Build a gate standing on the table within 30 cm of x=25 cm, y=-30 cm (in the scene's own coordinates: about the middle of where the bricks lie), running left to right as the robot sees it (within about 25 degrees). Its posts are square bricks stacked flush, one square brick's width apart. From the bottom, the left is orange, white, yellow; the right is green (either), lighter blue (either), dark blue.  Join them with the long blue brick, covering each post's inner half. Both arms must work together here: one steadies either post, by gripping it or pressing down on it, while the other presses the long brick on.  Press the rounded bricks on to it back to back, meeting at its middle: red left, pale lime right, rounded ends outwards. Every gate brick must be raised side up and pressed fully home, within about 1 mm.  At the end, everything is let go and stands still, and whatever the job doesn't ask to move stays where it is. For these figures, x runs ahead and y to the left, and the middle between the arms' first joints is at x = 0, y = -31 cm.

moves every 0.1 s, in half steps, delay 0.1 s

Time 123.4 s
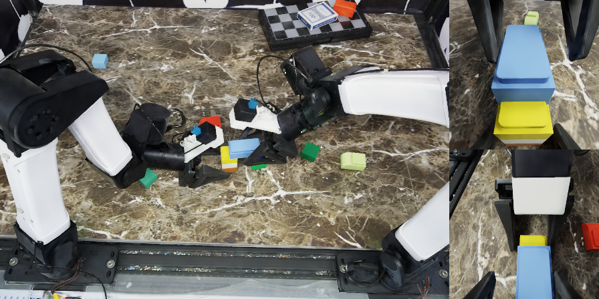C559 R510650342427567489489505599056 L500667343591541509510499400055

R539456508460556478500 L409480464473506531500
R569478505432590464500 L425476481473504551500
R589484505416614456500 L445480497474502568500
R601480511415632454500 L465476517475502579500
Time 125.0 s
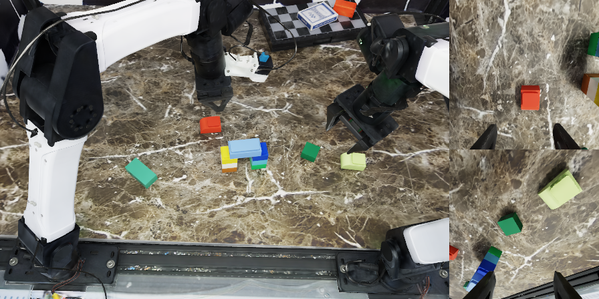C559 R558644344479598504551514415056 L497648372509599505509504400055

R597524509481626465500 L476556485492498519500
R574528511489590473500 L479542483491498514500
R555532513496560478500 L485530487491498512500
R536540510499532483500 L489520488493498510500
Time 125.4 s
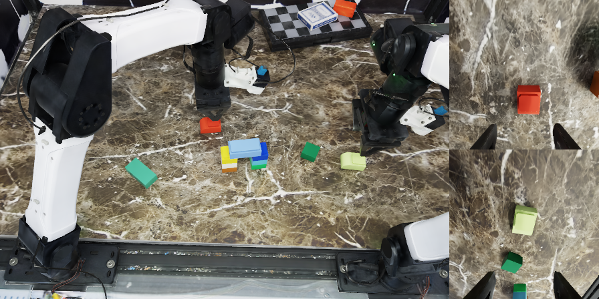C559 R569648345492600501499501400056 L495653371504600503509502400055

R528550507499520486500 L489518488493498510500
R526546501497512487500 L487518490493498510500
R524538499497510487500 L487518490493498510500
R524524502499508488500 L489514488494500509500
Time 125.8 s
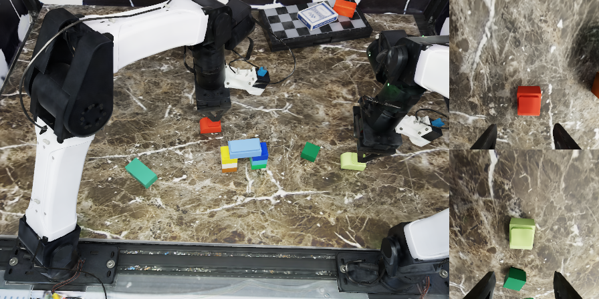C559 R570654345494600499490499400056 L495655371503600502510502400055

R524514502500506487500 L491506492496500505500
R524508502500506487500 L495498494
R523508500499506488500 L495498496
R522506499499506488500 L496498498
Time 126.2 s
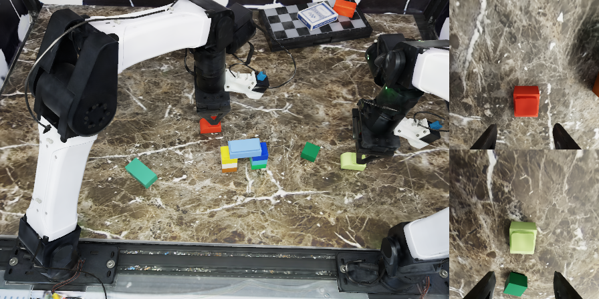C559 R570656345495600500490500401056 L494656370500600501510501400055

R522506499499504488500
R519506498498504491500
R513504497498502494500
R509504498
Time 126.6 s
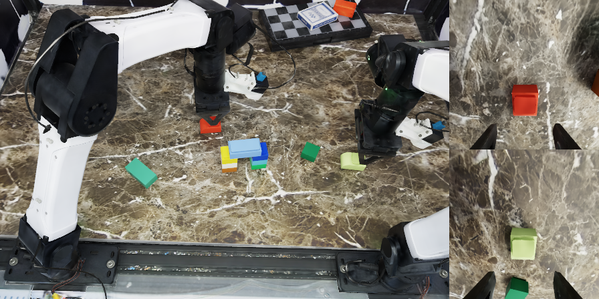C559 R572656345498600500488500401056 L494656370500600500510500400055

R502502499
hold
hold
hold
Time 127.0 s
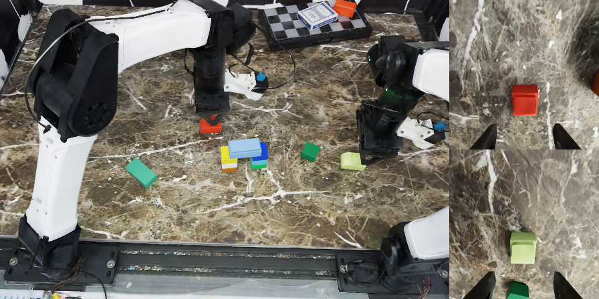C559 R573657345500600499488499401056 L494656370500600500510500400055

L506518505503500498500
L512536509505500496500
L510554507
L510560510
L506556505502500499500
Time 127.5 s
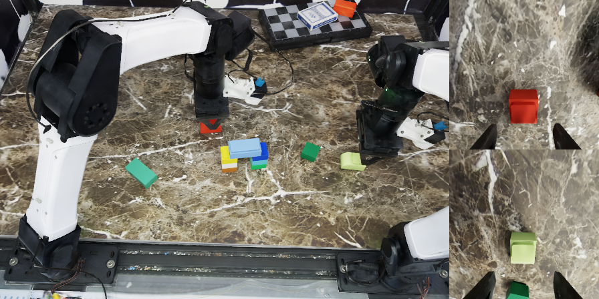C559 R573657345500600499488499401056 L494661369500600500510500400055

L504550502500500500500
L505534504
L505522504
L505516504
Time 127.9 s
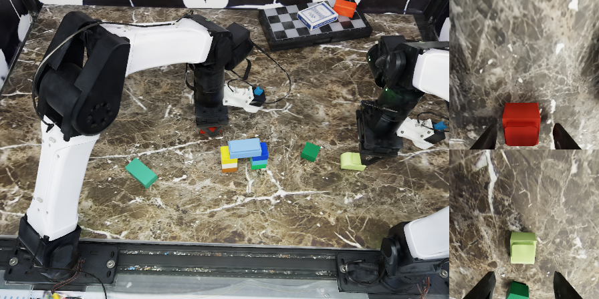C559 R573657345500600499488499401056 L493666369500600500510500400055

L502514503
L501514502
L501512502
L500510500
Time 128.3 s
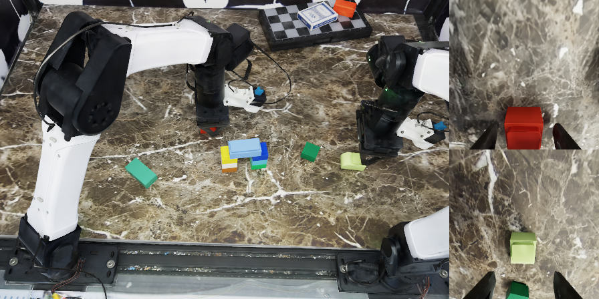C559 R573657345500600499488499401056 L494667370500600501510501400055

L500504500
hold
hold
hold
L500500500500500500460
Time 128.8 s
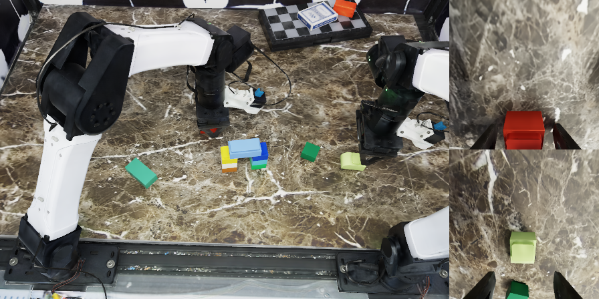C559 R573657345499600499488499401056 L494668370500600500510500400055

L500500500500500500460
L500500500500500500463
L500500500500500500470
L500500500500500500470
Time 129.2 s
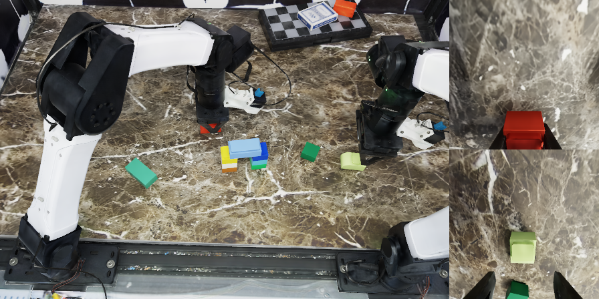C559 R573657345499600499488499401056 L494668370500600500510500400031

L500500500500500500470
L492472489495500504490
L481444479490500507490
L490398467492496506490
L502358460495492504490
L531348431502490499490
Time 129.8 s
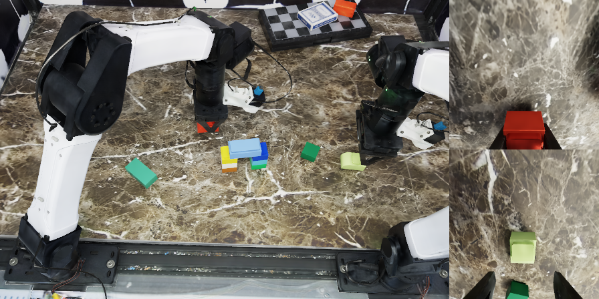C559 R573657345499600499488499401056 L493663368496600496510497401031

L549352402506490495490
L553386384504492495490
L551416386504494495490
L535460423504494495490
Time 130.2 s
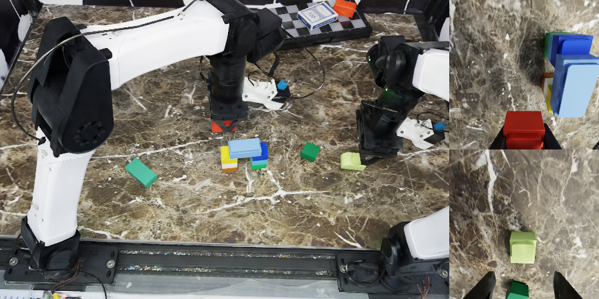C559 R573657345499600499488499401056 L503645353498600499510499400031

L524488456504496492490
L504504482504494495490
L496508495502494496490
L500494500505496494490
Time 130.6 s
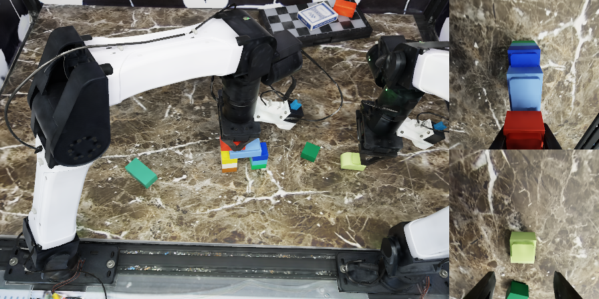C559 R573657345499600499488499401056 L506647344496600498510498400031

L504482505504496492490
L505482504504498492490
L502482503505498494490
L504482502505498494490
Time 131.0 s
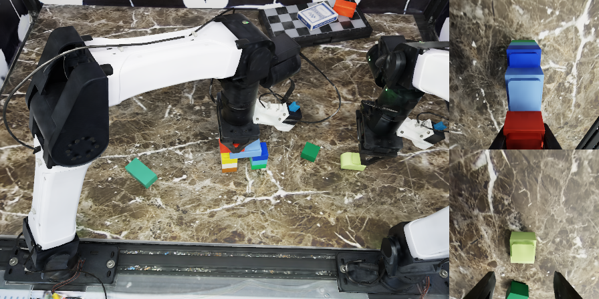C559 R573657345499600499488499401056 L506647344497600498511499401031

L502482503505498494490
L502482503504498495490
L501484502
L500488500
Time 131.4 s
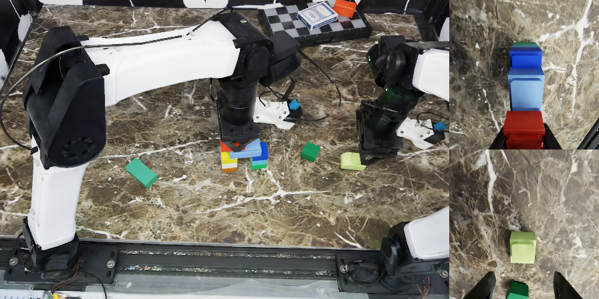C559 R573657345499600499488499401056 L506646344499600500511500401031

L500494500
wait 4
L502500499
L502504499
L503506498
L502508499
L500510497
L500512497
L499512496
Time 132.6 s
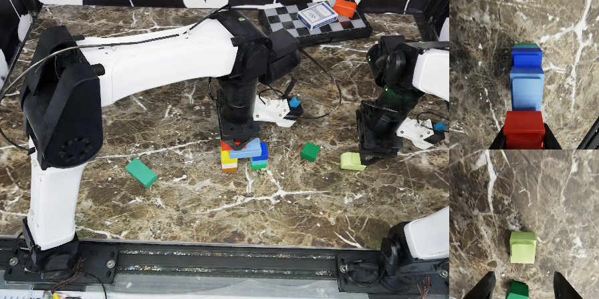C559 R573657345499600499488499401056 L506646345500600500512500401031

L498512497
L498510497
L499510496
L498510497
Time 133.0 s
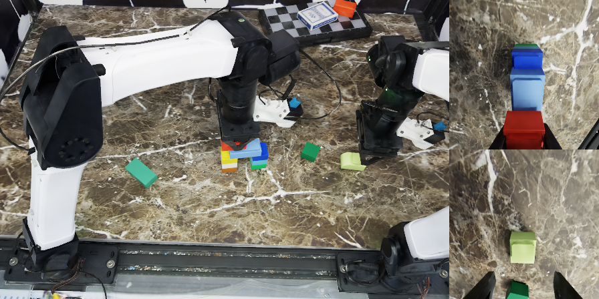C559 R573657345499600499488499401056 L506646345500600500512500401031

L498506497
hold
hold
hold
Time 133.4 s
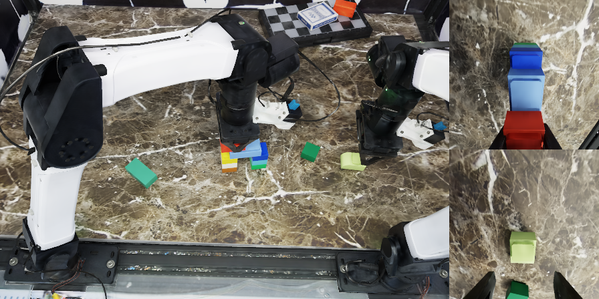C559 R573657345499600499488499401056 L506647344499600500512500401031

hold
hold
L502500499
hold
hold
L502500499
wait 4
L496512498497500502490
L494524495496500505490
L491532494494500509490
L490534493493500510490
L486542491491500512490
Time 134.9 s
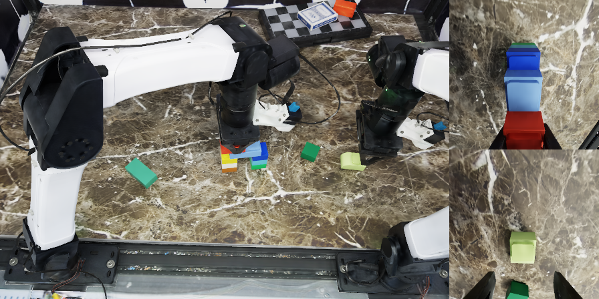C559 R573657345499600499488499401056 L506648344499600500512500401031

L482552489489500516490
L477562487487500520506
L474570482486500521500
L474568482486500521500
L475560484486500521500
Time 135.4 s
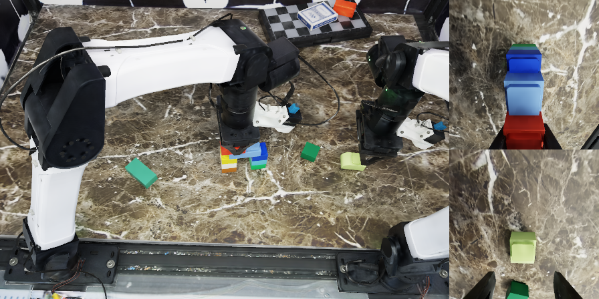C559 R573657345499600499488499401056 L506649344499600500512500401031

L500500500500500500500
L500500500
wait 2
R499518508504502499500 L497504500500500503519
R499538518507502500500 L497506500500500503519
R500556513506502501500 L497506500498500501512
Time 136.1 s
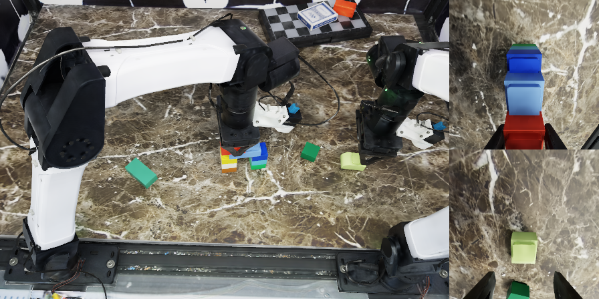C559 R573658345499600500487500401056 L506649344499600500512500401043

R502562509 L497504500
R501550504503502500500 L490486493496500505500
R500538500500500500500 L482466489493500508500
R501520504 L492442496498500504500
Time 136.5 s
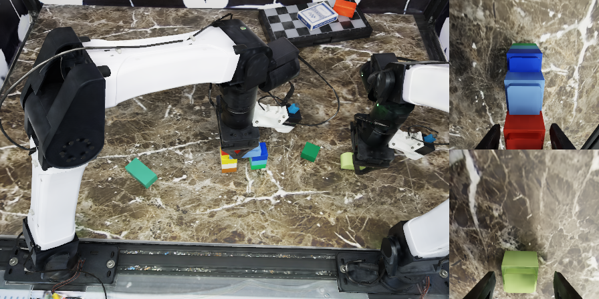C559 R573667344499600499487499401056 L506648344498600500512500401049

R500510503 L505424504500500497500
R500504503 L498438514504490492500
L483458518506482491500
L440472543510458480500
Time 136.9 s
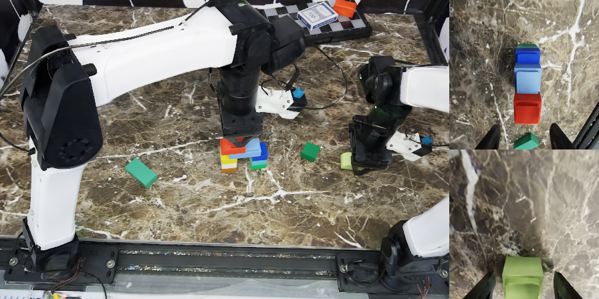C559 R573668345499600499487499401056 L507639345501600502513502401049

L405470573516434468500
L366484605523414455500
L357494619530406447500
L362530603528414454500
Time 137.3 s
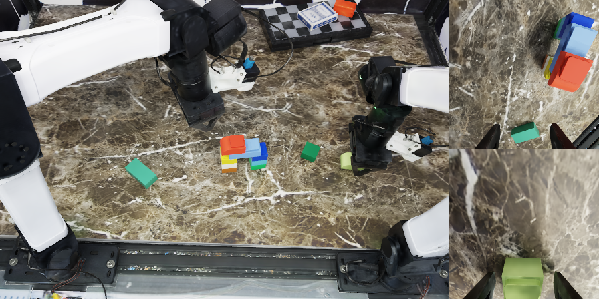C559 R573668345499600499487499401056 L486636353510599511546505411049

L375552590522424460500
L422550562515450473500
L456534541508470481500
L494508532509488486500
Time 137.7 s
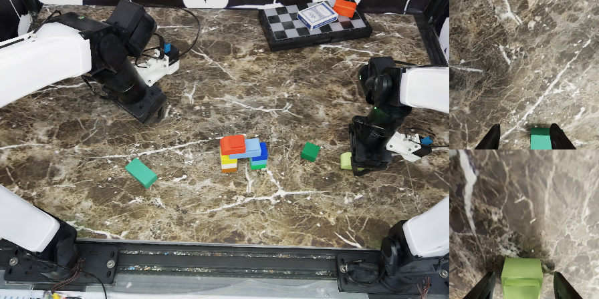C559 R573669345499600499487499401056 L462645362515596523578503438049

L507498522509496488500
L508494517506498491500
L505496514504498492500
L504498512502498493500
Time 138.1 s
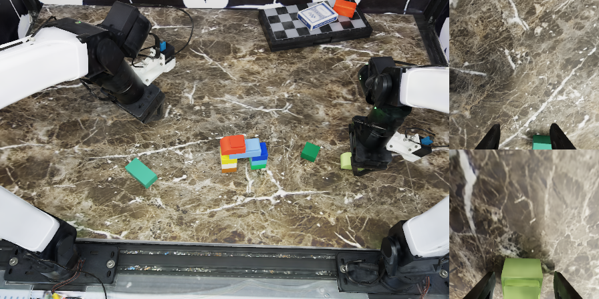C559 R573669345499600499487499401056 L462646364517595526580502439049

L504498512504498495500
L504498509
L504500505
hold
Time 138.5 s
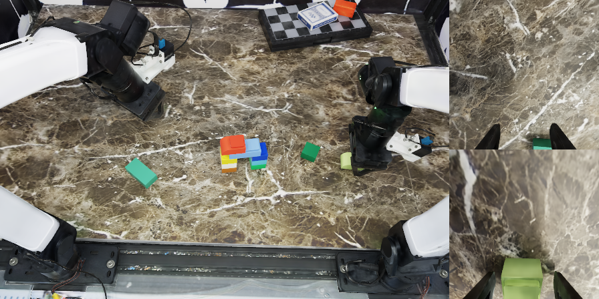C559 R573669345499600499487499401056 L462645365519594527580501440049

hold
hold
hold
R500500500500500500460
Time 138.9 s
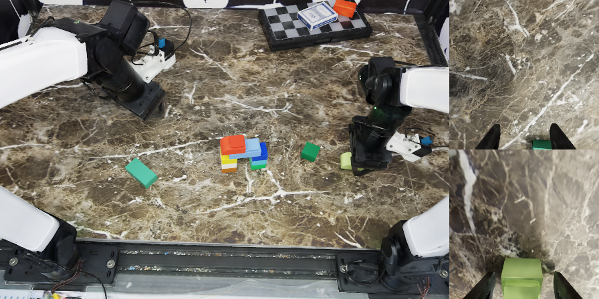C559 R573669345499600499487499401056 L462645365519594528580501440049

R500500500500500500460
R500500500500500500463
R500500500500500500471
R500500500500500500471
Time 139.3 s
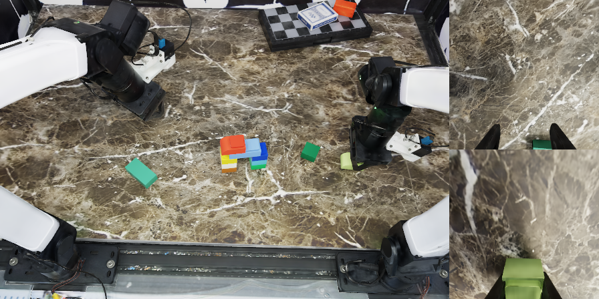C559 R573669345499600500487499401030 L462645365519594527580501440049

R500500500500500500471
R502480489494500499490
R501460479492500499490
R492434483494476499490
R483410498500454500490
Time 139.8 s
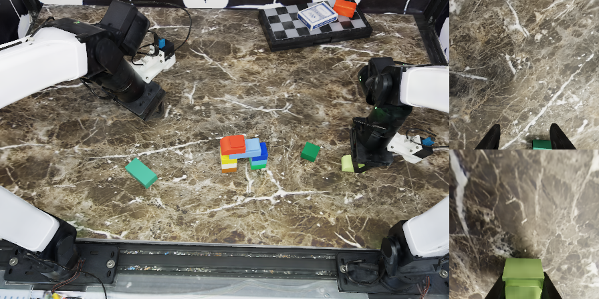C559 R573667343500600496488496401030 L462645365519594527580501440049

R461416512505410504490
R440434511505376504490
R427454500501352502490
R423460498501340502490
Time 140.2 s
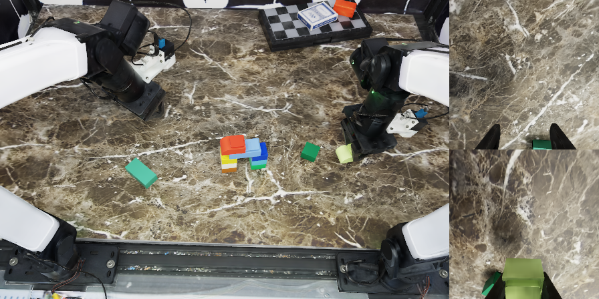C559 R566657345500600498529498404030 L462645365519594527580501440049

R421460502501336502490
R421462505501334502490
R421464505501332502490
R422464507501332502490
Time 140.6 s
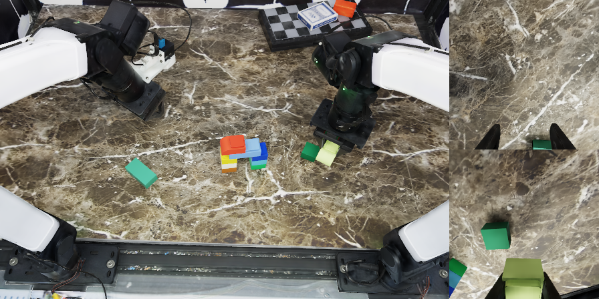C559 R552653344500600497590499456030 L462645365519594527580501440049

R420462508501332502490
R420462508501332502490
R419462506501332502490
R421464505501332502490
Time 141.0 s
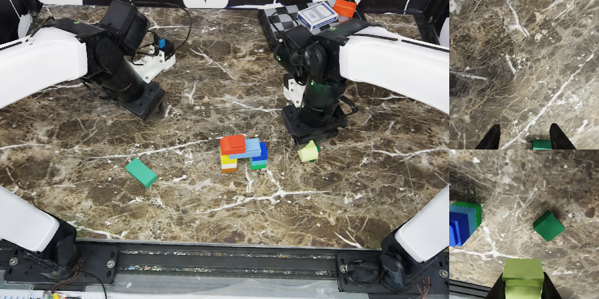C559 R538649344501600497593501536030 L462645365519594527580501440049

R418464505500332503490
R416464506500334503490
R420470508501350504490
R425476507504366505490
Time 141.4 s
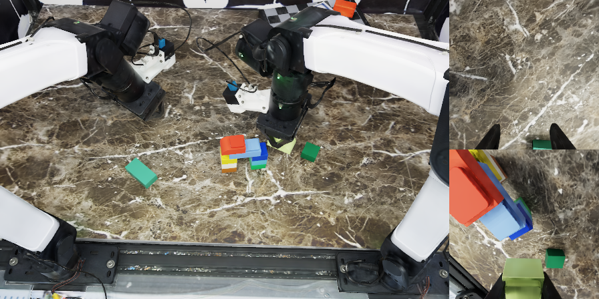C559 R525645345501600498539502592030 L462645365519594527580501440049

R445492504502406503490
R459504506502440503490
R478508504502468503490
R486506505502482503490
